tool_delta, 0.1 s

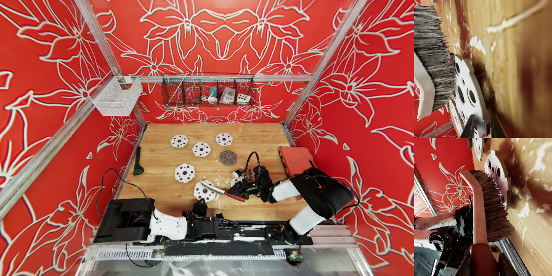R 111 712 231, -97 20 -15, 22 97 -11, 30. L -30 763 202, 17 57 80, -14 82 -55, 14. Camera 791, -1 76 64, 100 1 0

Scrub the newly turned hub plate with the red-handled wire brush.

R500498516499496499470 L500500500500500500496
